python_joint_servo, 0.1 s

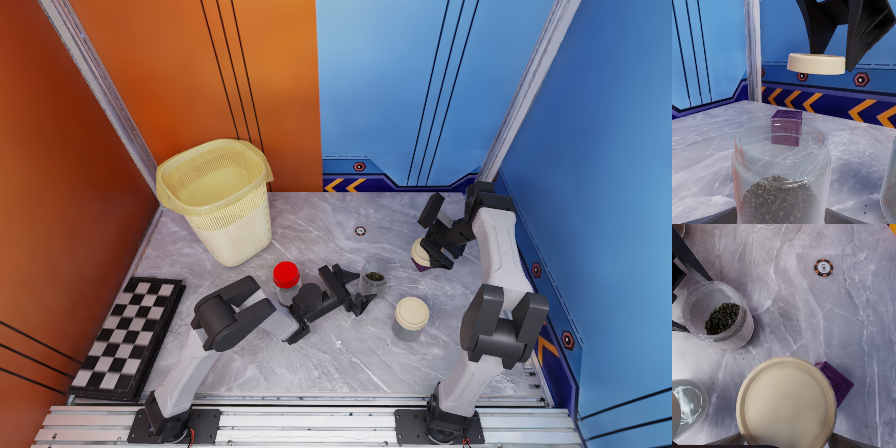R joints -12 102 97 -72 -28 -71, 366 -341 162, 30 42 -86, 87 -48 6, 69. L joints -51 133 59 76 7 0, 341 -152 40, 52 -85 3, -85 -52 0, 72. Camera -126 -67 881, 64 0 -77, 0 -100 0
right.servo_j([-0.214, 1.778, 1.701, -1.263, -0.495, -1.240])
right.gripper.move(0.069)
left.servo_j([-0.888, 2.328, 1.037, 1.319, 0.126, -0.005])
left.gripper.move(0.072)

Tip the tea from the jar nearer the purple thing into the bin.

right.servo_j([-0.224, 1.806, 1.711, -1.301, -0.499, -1.240])
right.gripper.move(0.059)
left.servo_j([-0.887, 2.200, 1.035, 1.174, 0.136, -0.045])
left.gripper.move(0.060)
